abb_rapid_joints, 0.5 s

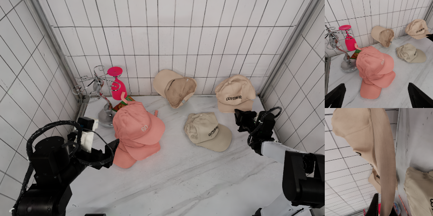R joints -8 97 48 33 -21 90, 481 -306 172, 93 24 -28, -30 3 -95, 8. L joints 0 41 71 -53 20 8, 215 246 384, 86 -35 -38, -38 -93 0, 91. Camera -96 61 903, 64 0 -77, -1 -100 0
T_ROB_R: MoveAbsJ [-7.6,97.2,47.6,32.5,-20.9,90.0], vmax, fine, tool0;
T_ROB_R: g_MoveTo 7.9;
T_ROB_L: MoveAbsJ [-0.1,40.7,70.9,-53.5,19.9,8.0], vmax, fine, tool0;
T_ROB_L: g_MoveTo 91.3;

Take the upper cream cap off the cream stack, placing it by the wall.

T_ROB_R: MoveAbsJ [-26.4,122.2,58.2,49.4,-47.2,86.1], vmax, fine, tool0;
T_ROB_R: g_MoveTo 0.0;
T_ROB_L: g_MoveTo 91.1;
